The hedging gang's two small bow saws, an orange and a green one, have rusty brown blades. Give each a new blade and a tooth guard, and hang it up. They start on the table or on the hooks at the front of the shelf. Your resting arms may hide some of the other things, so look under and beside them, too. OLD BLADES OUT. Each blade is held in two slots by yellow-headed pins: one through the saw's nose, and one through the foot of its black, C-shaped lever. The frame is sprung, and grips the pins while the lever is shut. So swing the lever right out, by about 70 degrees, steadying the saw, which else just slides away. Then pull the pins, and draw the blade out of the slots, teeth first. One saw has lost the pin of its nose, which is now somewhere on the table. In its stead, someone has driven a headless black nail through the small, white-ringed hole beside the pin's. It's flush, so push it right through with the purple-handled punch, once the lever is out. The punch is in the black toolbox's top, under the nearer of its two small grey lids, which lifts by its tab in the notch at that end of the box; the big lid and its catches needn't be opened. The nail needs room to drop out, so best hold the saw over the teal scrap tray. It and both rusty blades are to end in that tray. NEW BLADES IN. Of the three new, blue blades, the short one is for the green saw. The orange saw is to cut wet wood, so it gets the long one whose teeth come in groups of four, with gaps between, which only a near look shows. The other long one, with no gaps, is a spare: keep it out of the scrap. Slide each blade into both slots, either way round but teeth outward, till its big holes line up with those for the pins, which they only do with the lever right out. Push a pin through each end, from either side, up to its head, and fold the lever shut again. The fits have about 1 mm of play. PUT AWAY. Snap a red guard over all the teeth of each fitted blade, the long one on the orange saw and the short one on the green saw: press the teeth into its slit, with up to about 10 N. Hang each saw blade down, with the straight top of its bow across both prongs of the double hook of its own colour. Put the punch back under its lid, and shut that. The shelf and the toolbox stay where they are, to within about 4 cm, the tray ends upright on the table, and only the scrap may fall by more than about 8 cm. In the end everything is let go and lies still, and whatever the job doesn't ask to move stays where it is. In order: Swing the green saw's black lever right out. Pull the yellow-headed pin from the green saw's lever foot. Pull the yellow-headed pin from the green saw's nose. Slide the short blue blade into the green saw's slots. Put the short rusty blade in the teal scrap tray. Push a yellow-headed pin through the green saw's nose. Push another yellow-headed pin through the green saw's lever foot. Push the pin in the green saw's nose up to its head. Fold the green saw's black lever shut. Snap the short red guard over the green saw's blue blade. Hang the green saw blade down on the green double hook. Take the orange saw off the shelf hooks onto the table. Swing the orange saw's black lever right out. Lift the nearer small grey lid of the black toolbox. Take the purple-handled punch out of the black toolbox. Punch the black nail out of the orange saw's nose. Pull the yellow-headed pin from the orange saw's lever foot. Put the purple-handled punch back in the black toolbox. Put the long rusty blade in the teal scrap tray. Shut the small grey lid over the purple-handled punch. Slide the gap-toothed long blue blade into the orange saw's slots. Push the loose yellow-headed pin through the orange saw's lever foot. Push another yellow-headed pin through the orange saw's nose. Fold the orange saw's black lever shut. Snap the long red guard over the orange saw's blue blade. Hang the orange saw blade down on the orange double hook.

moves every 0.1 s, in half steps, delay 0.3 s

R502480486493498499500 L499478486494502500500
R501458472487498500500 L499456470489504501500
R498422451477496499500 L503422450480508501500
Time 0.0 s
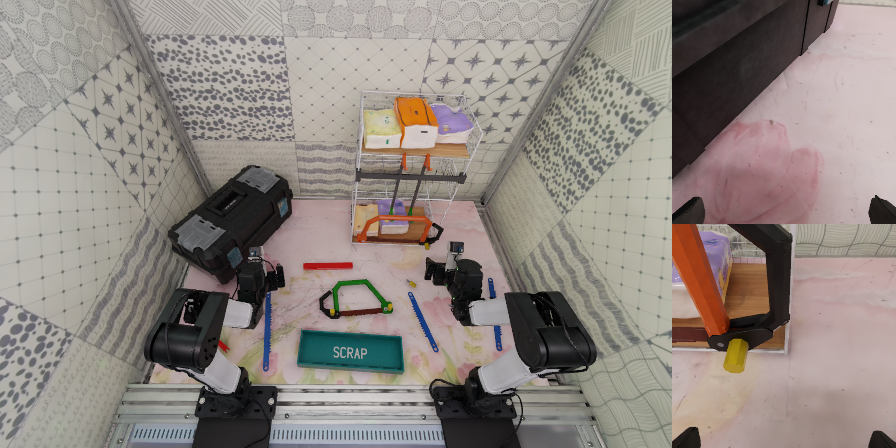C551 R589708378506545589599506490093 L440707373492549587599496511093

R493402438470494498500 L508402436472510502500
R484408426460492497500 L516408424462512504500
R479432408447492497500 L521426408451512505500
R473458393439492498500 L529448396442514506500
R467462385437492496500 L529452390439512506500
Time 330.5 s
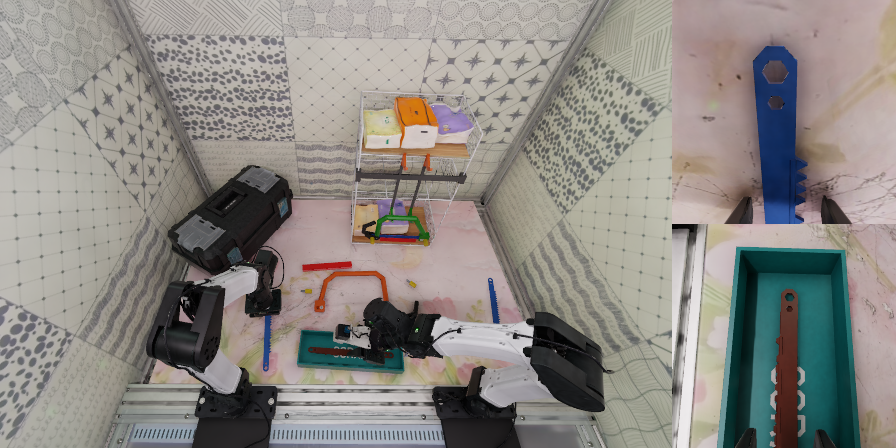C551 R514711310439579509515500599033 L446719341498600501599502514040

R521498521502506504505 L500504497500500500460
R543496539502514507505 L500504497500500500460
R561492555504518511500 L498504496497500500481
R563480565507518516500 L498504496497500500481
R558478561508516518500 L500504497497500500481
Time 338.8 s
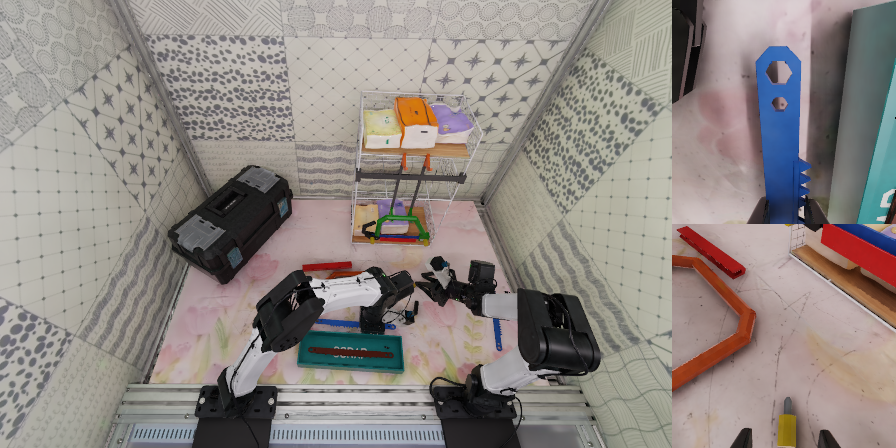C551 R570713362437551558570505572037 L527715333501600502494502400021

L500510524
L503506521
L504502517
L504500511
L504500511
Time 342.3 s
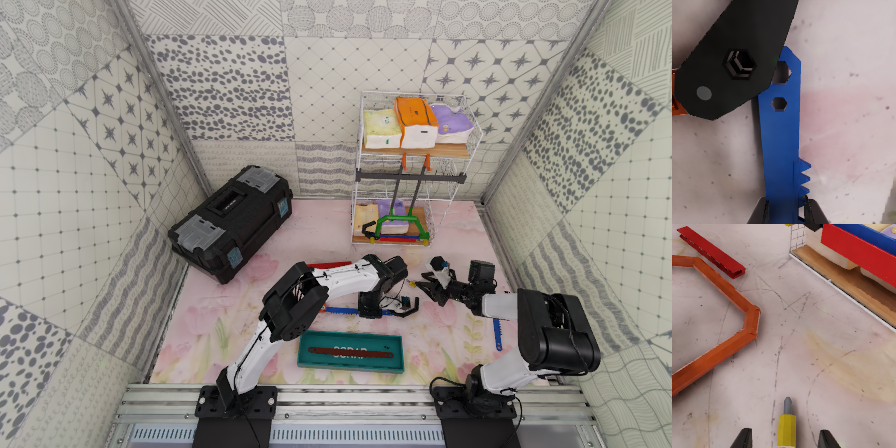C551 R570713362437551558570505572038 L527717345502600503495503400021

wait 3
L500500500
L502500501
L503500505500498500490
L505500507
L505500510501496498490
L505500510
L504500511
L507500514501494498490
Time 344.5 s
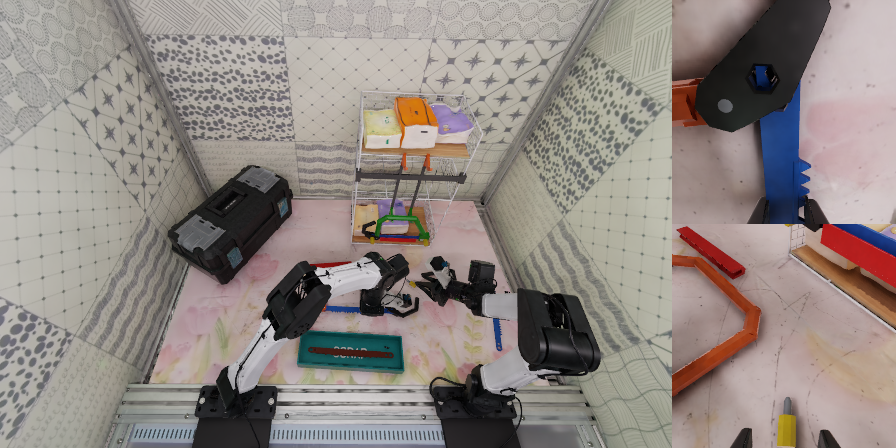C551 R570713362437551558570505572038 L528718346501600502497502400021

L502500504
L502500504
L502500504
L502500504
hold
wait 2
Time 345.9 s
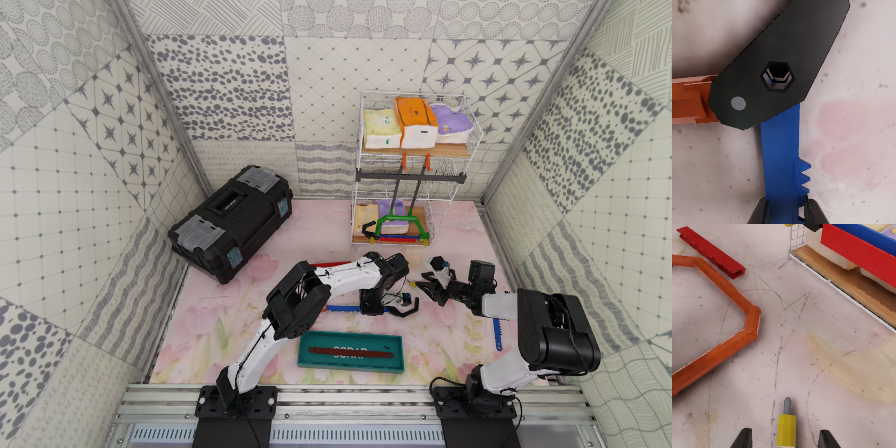C551 R570713362437551558570505572038 L528718347501600503499503400022

hold
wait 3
R500500500500498500500 L501486498
R502502501500496500500 L501472498
R502504501498492499500 L493450499500500503500
R501506498498490499500 L482434500498502506500
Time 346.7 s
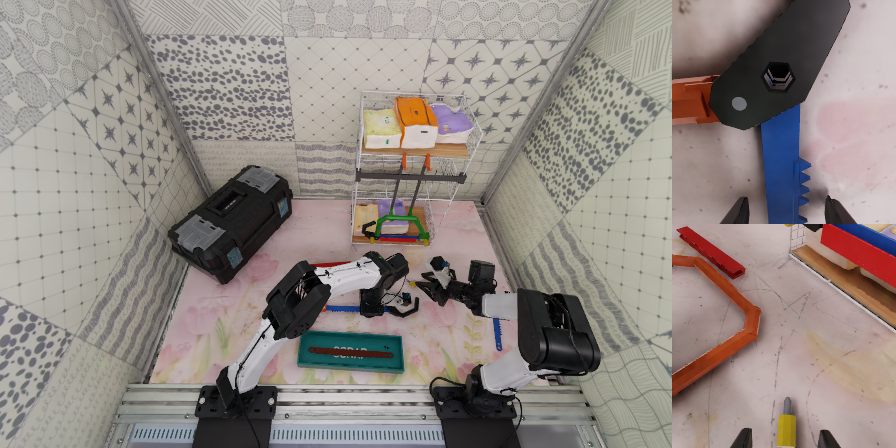C551 R570713362437551558570505572038 L528718347501600503499503400044

R498510496497488500500 L449440507498502514500
R495516490493488502500 L422448514499500520500
R495516490493488502500 L399456519499500526500
R495514490495490503500 L417458513503502521500
R495512490495490503492 L416456512503504521500
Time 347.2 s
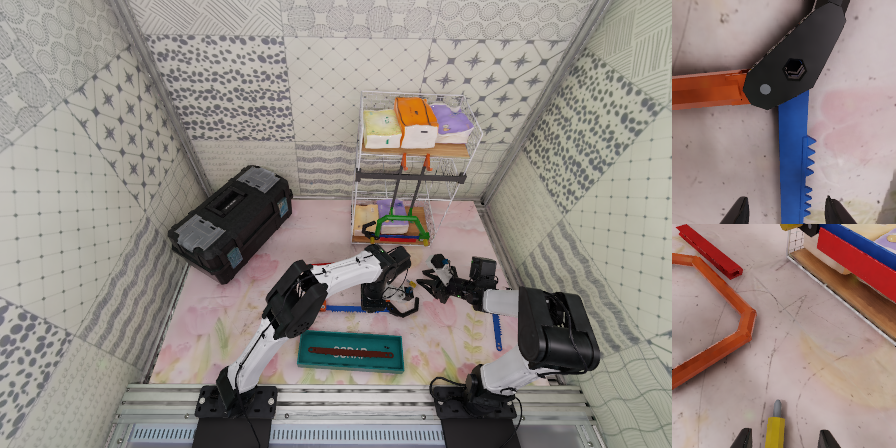C551 R571712364436551557568502574038 L527712349500600502499502400044

R495512490495490503492 L411456511503506524500
R497512492495490503495 L398458515502506528500
R497510492496492505500 L413462512502504523500
R495510490495494503500 L409462511502504525494
R495506490497494503500 L407458510502506525494
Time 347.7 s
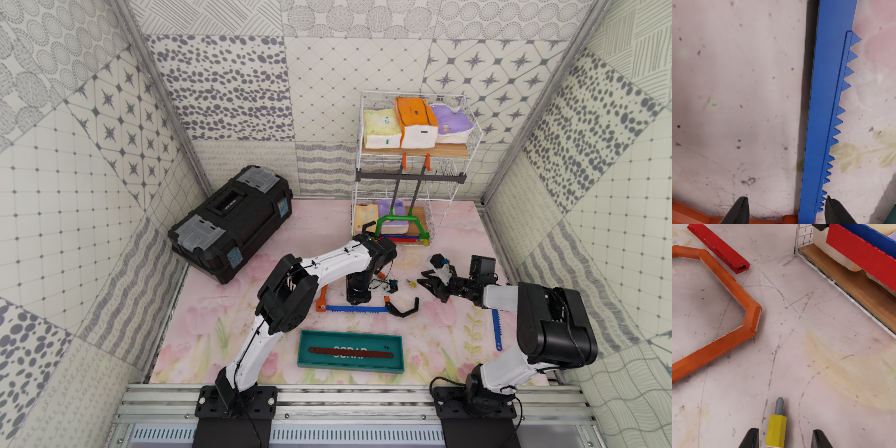C551 R571713364434552554564503577030 L515708354489599501501501400044

R495504493 L396456514502506528500
R498504496 L414460508502506523500
L413458509502506525500
L415460506500508524500
L415460506500506524500
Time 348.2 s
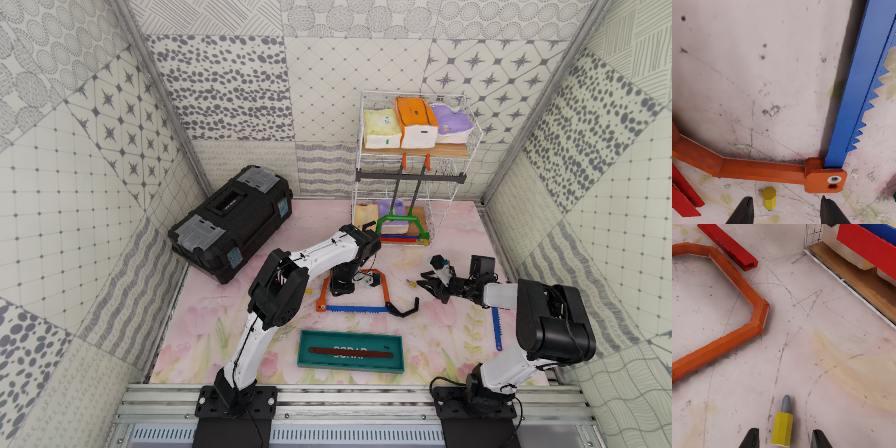C551 R571714363432552551562504579030 L500706360477597502502502400039

L418460506500506524500
L433462501500506521500
L450476494500506516500
L459486489500506513500
L464494490499506510500
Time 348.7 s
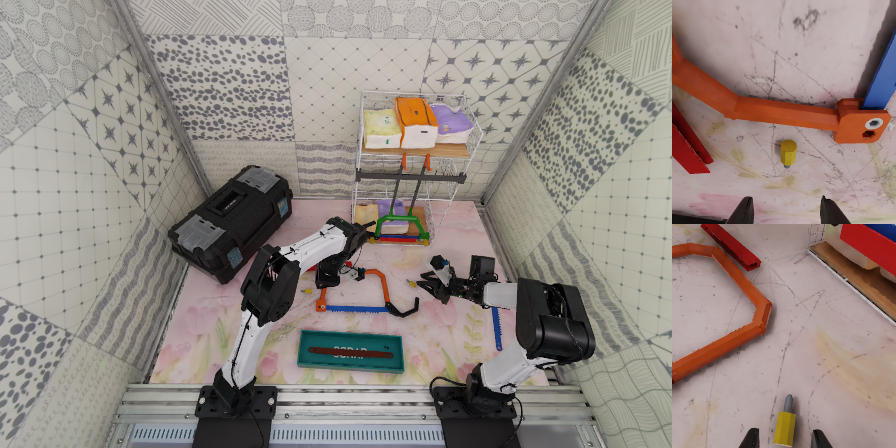C551 R571714363431552550561505579030 L489703364467594502502503400039

L470494495503506508500
L476492500505504507500
L479492500506504505500
L479492500505504504500
L479492497503504505500
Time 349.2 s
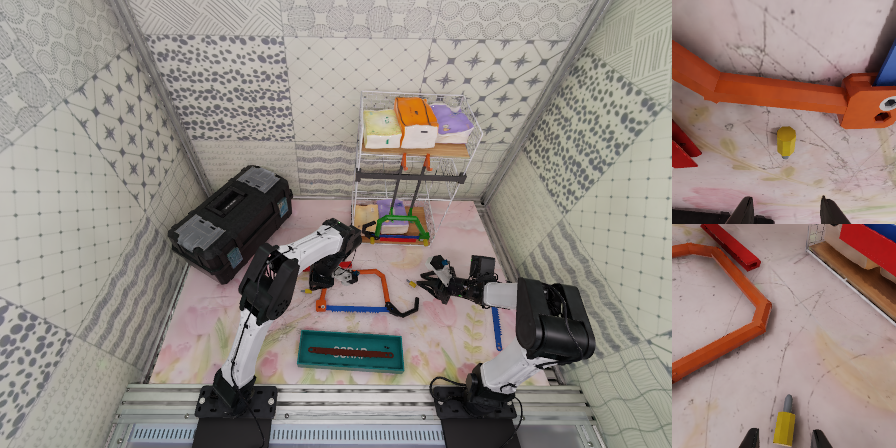C551 R571714363431552550561505579030 L484706364462593500501501400039

L482486500505504504500
L486482498505504504500
L485480495503504505500
L484480494503504505500
L484480494503504505500
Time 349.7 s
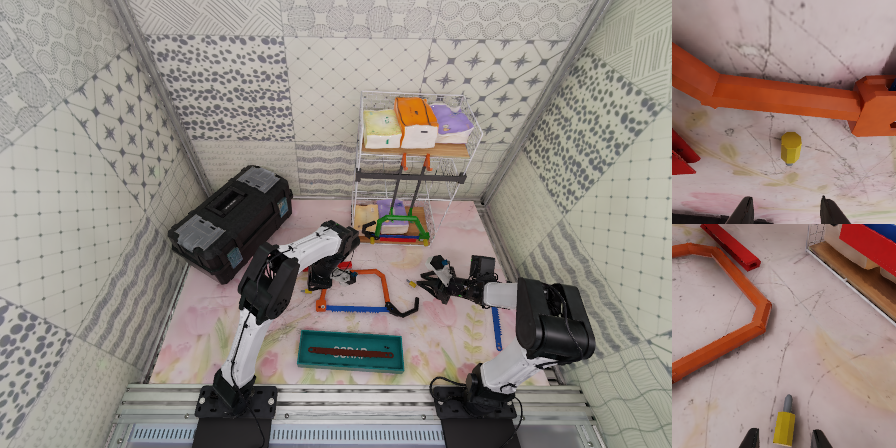C551 R571714363431552550561505579030 L483708364462593501501501400039

L487480494502504504500
L491484498
L495492496
L495498493
L497500495
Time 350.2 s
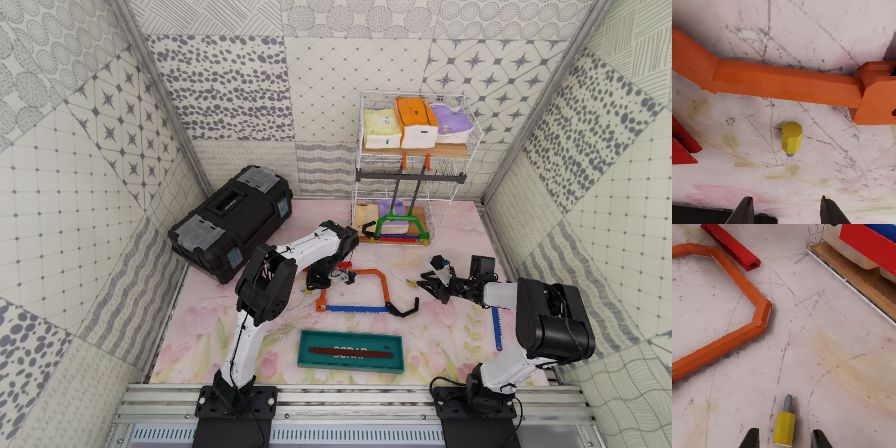C551 R571714363431552550561505579030 L482706364461592503499503400039

L497502495
hold
hold
hold
hold
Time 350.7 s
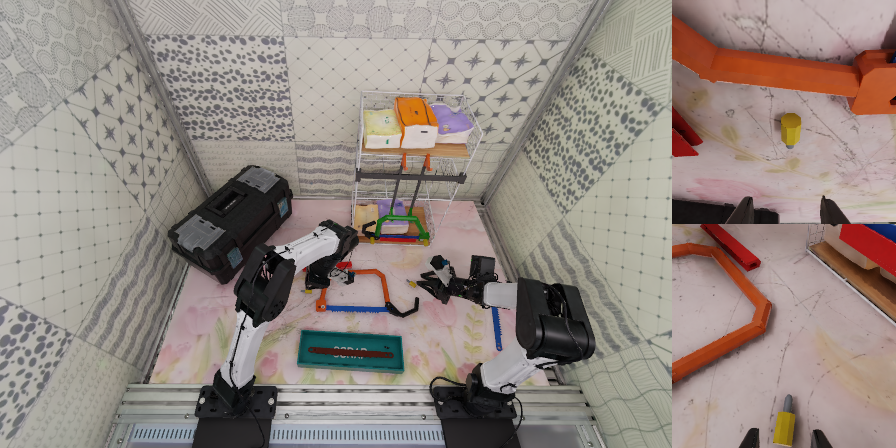C551 R571714363431552550561505579030 L481705364460592503499503400039

R495514503 L500516500
R490528505 L498532499
R488538508 L500546500
R489538506 L503550505
R486532504 L506548511505500497500
R490522499 L507538514505500497500
R491520498 L507536514
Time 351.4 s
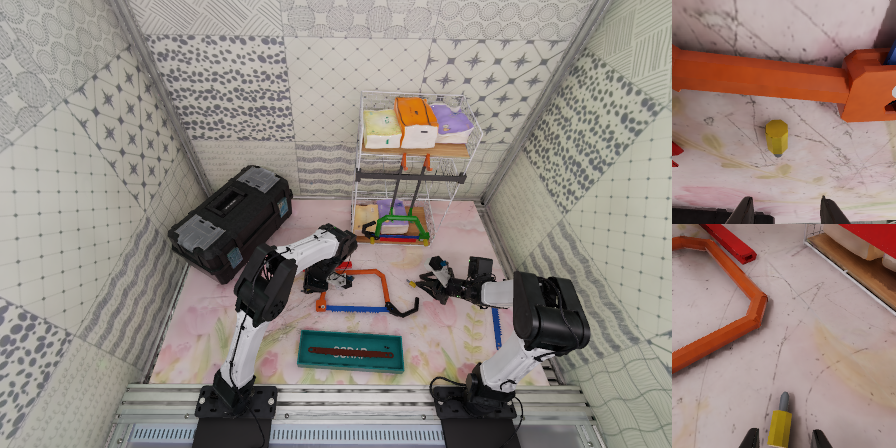C551 R570718364431552550561506579030 L480708362459591501498501400039

R490520497 L507536514
R490526494 L504538511
R488528492 L502540510
R490526494 L502542510
R490526494 L501544508
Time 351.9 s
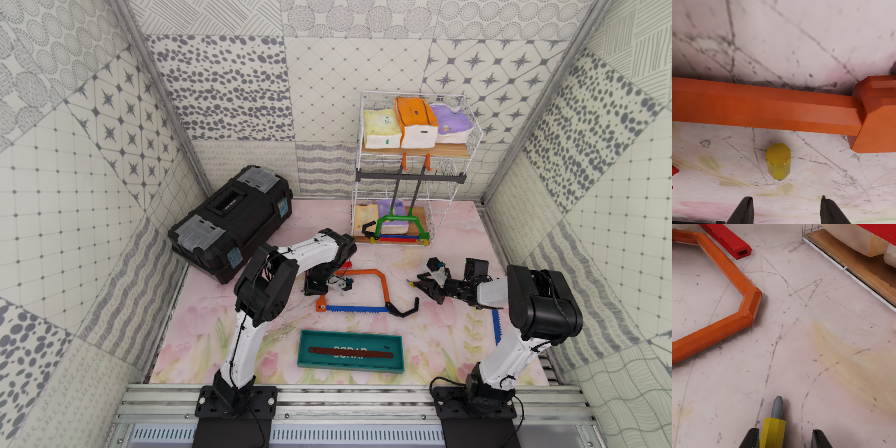C551 R570720366431551551561505579030 L480712362460592503498503400039

R490522494 L501542508
R491518492 L499536507
R494516489 L501530508
R495514488 L500526506
R495512488 L500526506
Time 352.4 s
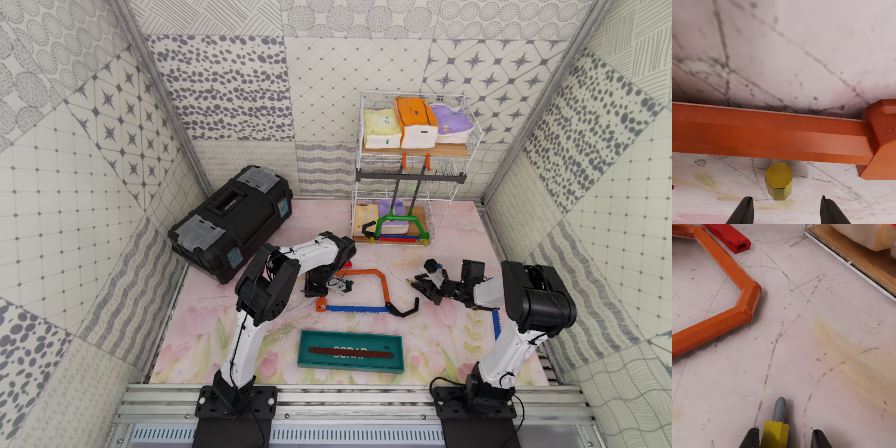C551 R569724367430550551561504579030 L480715362461592504498503400039

R495512488 L500526506
R495510490 L499522504
R497504495 L499512504
L500504503
hold
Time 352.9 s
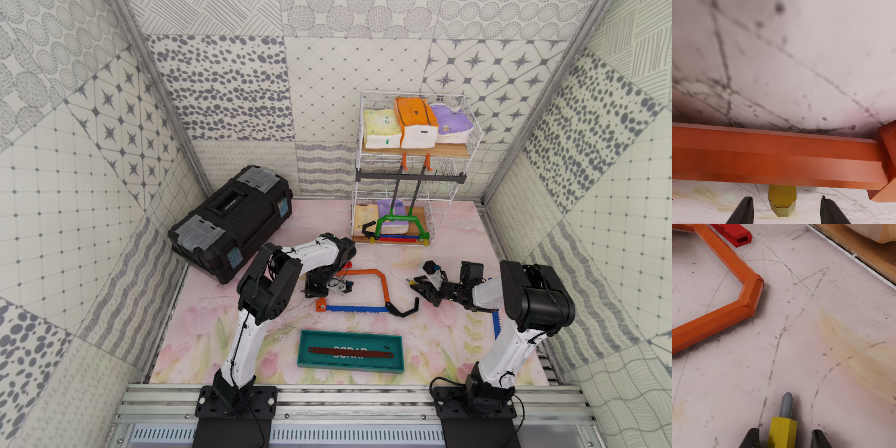C551 R568725366431552551562505579030 L480718363460592504498503400039

hold
hold
hold
R500498500500502500470 L500498500500500500462
R500500500500502500470 L500498500500500500462
R500500500500502500486 L500500500500500500484
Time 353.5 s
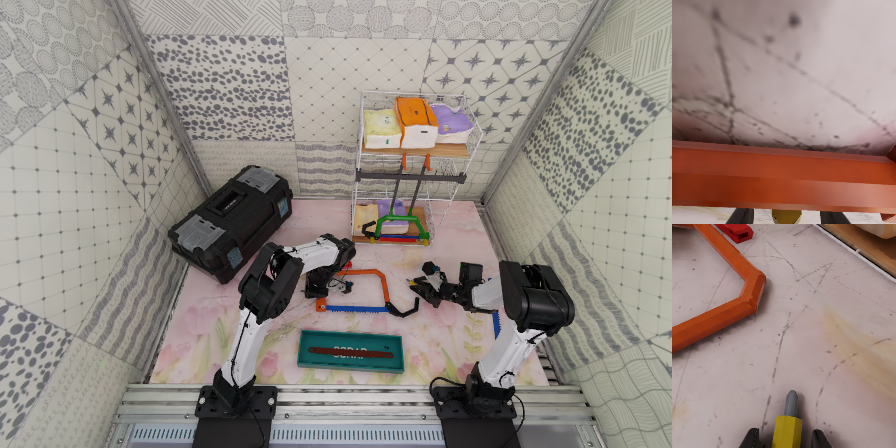C551 R568726365432552551562505578030 L480719363460592504498503400039

R500500500500500500486 L500500500498500499489
R500500500500500500486 L500498500498500499489
L501498498500500500489
hold
hold
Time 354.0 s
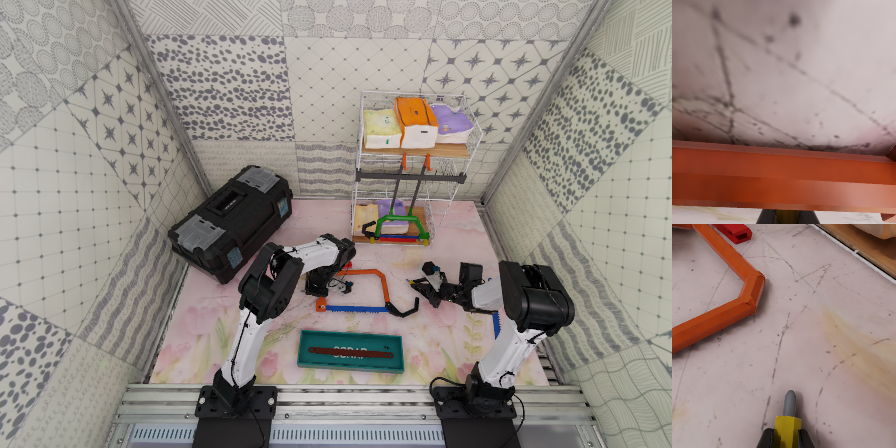C551 R568726365432552551562505578014 L480719363460592504498503400013

R500488500 L501488498
R500476500 L501476498
R500458500 L501456498
R499440502 L501438498
R499432502 L505424497
R496432502 L507416492
R494448498496496486490 L509426489504496480490
R490466494491490471490 L512438486507494464490
R486480488487486460490 L517456480508492451490
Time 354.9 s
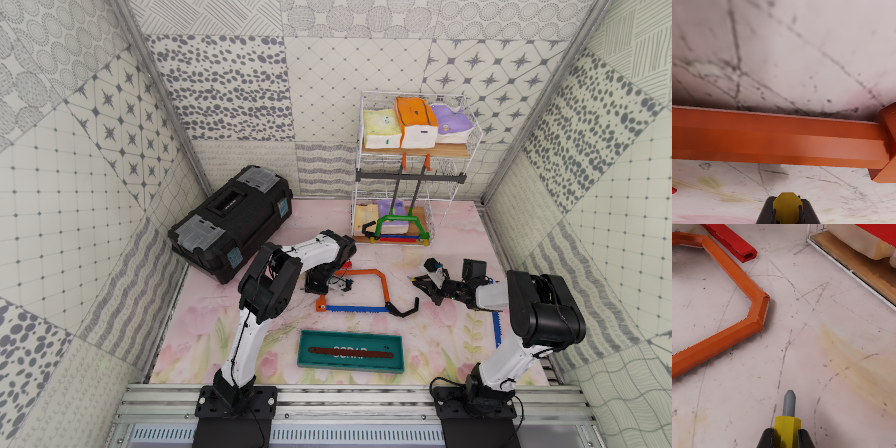C551 R568719364432552552562504578014 L480716363459591502498502400013

R489490482485484453490 L523470483510492445490
R494500474485486450490 L533480489512492439490
R496500470485486447490 L542484491515492436490
R498498472486486446490 L546480495515492434490
R500492476489486446490 L550476501516492432490
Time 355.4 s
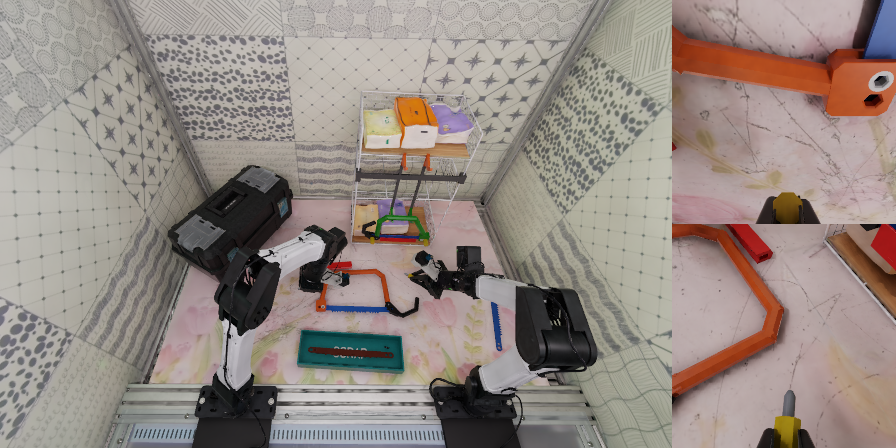C551 R565711364437563545557498582014 L478707360473596503503503400013

R501490477489486446490 L551474502517494431490
R501488477489486446490 L551474502519494432490
R503488479489486446490 L552470500519494432490
R504490477489486446490 L554466504520494430490
R507496477487486444490 L554464504520494430490
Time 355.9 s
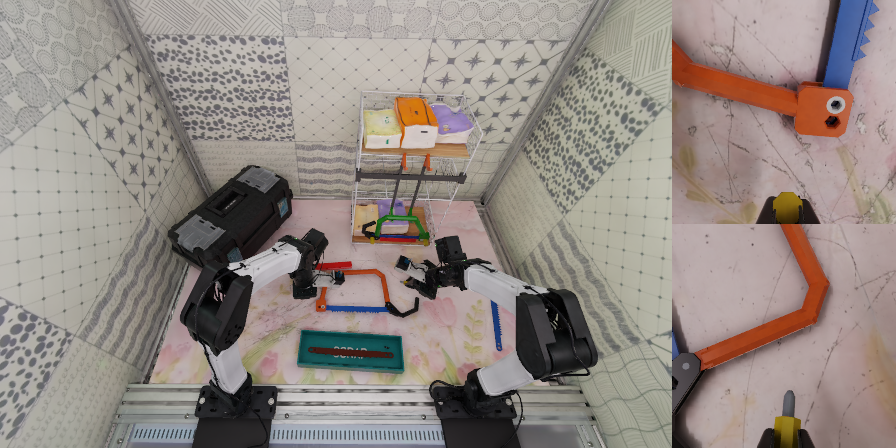C551 R561711358459586531544489589014 L479706354508599506513505401013

R507500474484486444490 L554462504522494429490
R508498475484488442490 L553458506522494429490
R508494475486488443490 L554454507520492428490
R509492474486488443490 L553450509522492429490
R512490474486490443490 L552448507523494427490
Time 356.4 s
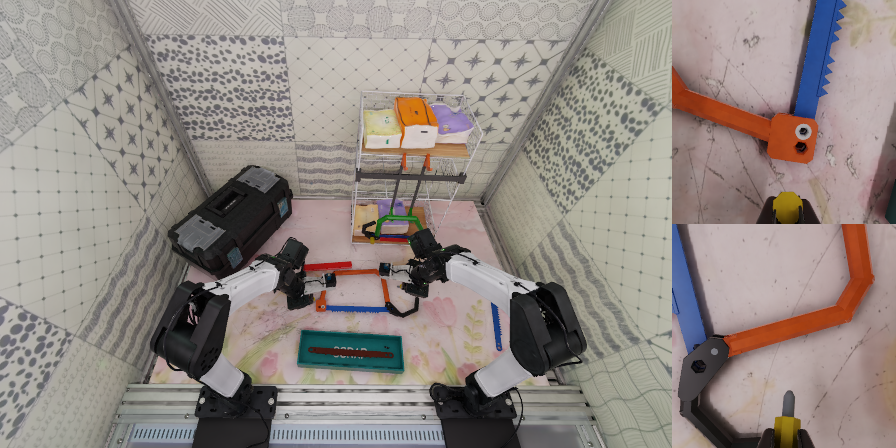C551 R559708355481595523530483594014 L481707350536593511520504402013

R512490474486490443490 L549444508523494427490
R512488474486490443490 L547440509523494427490
R513486472486490443490 L546438511526494427490
R515484471484488442490 L542436512529494427490
R516484472486488443490 L531450519528498440490
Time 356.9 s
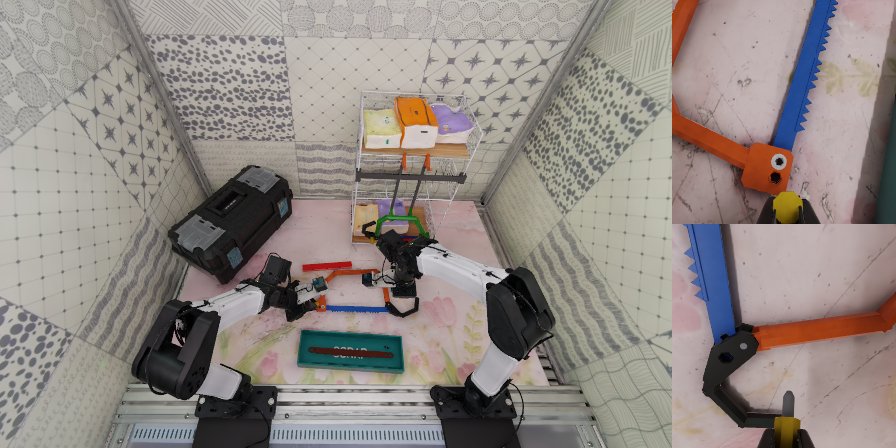C551 R555706352513598516511483598014 L484708345565573520530499405013

R519484474486490446490 L522458530528500453490
R524484478488492453490 L517466533524504466490
R524490481490496465490 L516462524522504474490
R522494484494498476490 L515458516520506480490
R517498486494500482490 L515460510517506483490
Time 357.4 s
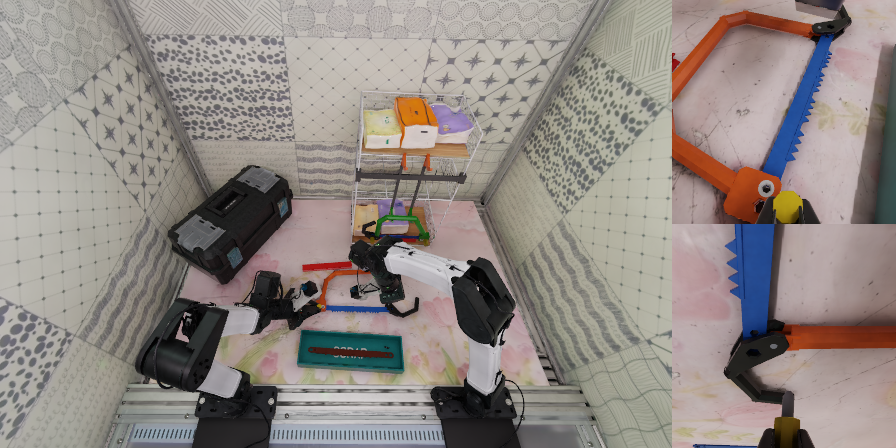C551 R551705348539591512497488599014 L486710344581551528536494407013

R512502486495500485490 L510466506515506486490
R509506487493500486490 L510470503512506489490
R509506487495498488490 L509474502511504491490
R508504488495498488490 L509478502509504492490
R511500491496498489490 L506480502508502494490
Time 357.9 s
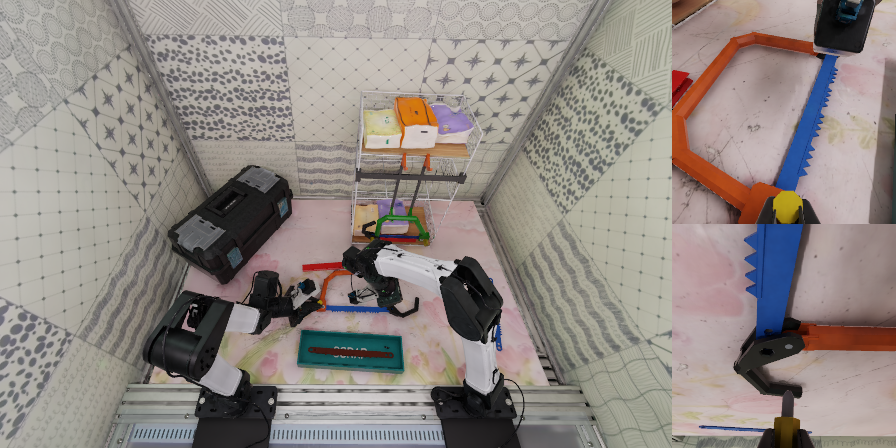C551 R551705346546588511495490599014 L486708346584545530535496407013

R514500493496500489490 L503484503507502495490
R515498495495500490490 L502490501
R517498496495500490490 L502494501
R517498496495498490490
R515498495495498490490
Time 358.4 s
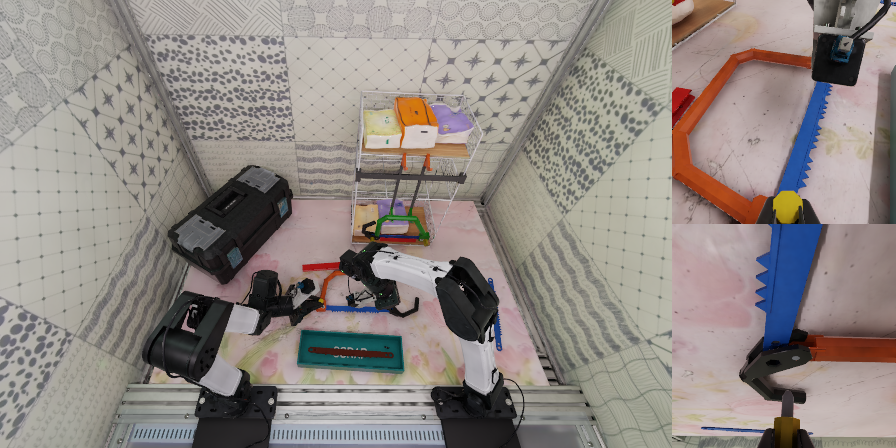C551 R550706345547587511495490599014 L487706346586540530534498406013

R515498495495498490490
R514496496495500490490
R510496498497500495490
R506494500
R500494503
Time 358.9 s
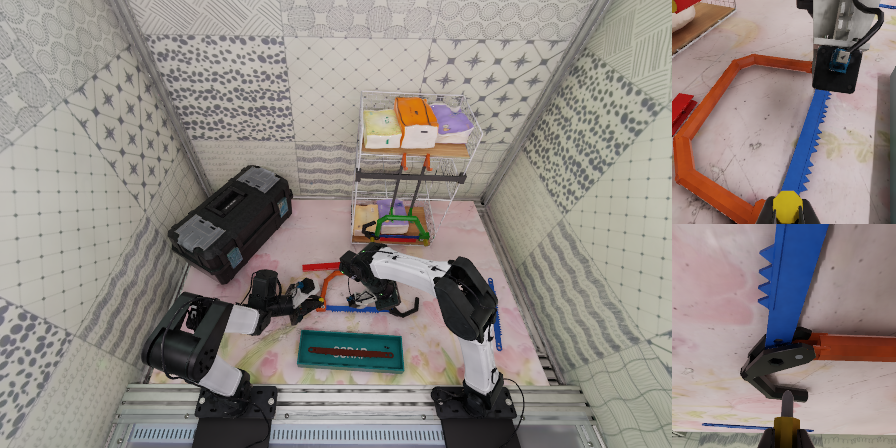C551 R551707345550586510494491599013 L487705347587539530533499406013

R497494503
R497496503
R497496503
hold
hold
